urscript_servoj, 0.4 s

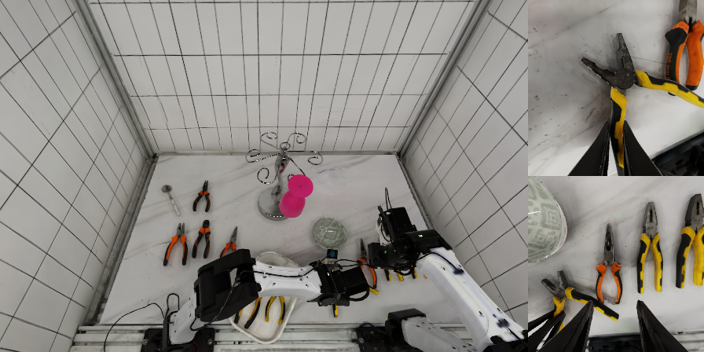R joints 8 59 44 -61 4 13, 195 -288 101, 26 -3 -97, -9 -100 0, 53. L joints -78 120 84 -33 -11 -66, 127 -152 24, 25 -31 -92, -23 -94 25, 15. Camera -132 57 884, 65 0 -76, -1 -100 -1
servoj([0.1426, 1.0218, 0.7614, -1.0612, 0.0651, 0.2325]) # right
rq_move(112) # right
servoj([-1.3675, 2.1014, 1.4641, -0.5721, -0.1943, -1.1496]) # left
rq_move(215) # left

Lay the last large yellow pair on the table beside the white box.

rq_move(111) # right
servoj([-1.3661, 2.0731, 1.4402, -0.6507, -0.2031, -1.0780]) # left
rq_move(255) # left
